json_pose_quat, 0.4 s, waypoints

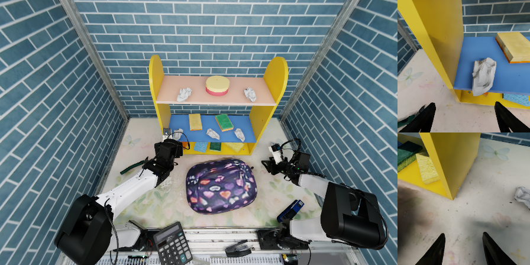R 352 -328 62, 72 30 -63, 38 -92 -1, 52. L 389 198 175, 89 10 -43, 9 -99 -5, 83. Camera -57 61 798, 64 -1 -77, -1 -100 1
{"right": {"position": [0.352, -0.328, 0.062], "rotation": [0.089, -0.885, -0.174, -0.424], "gripper": 0.052}, "left": {"position": [0.389, 0.198, 0.175], "rotation": [0.045, -0.847, -0.023, -0.530], "gripper": 0.083}}

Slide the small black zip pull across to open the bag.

{"right": {"position": [0.339, -0.305, 0.079], "rotation": [0.156, -0.852, -0.341, -0.366], "gripper": 0.041}, "left": {"position": [0.414, 0.177, 0.200], "rotation": [0.028, -0.852, -0.033, -0.523]}}
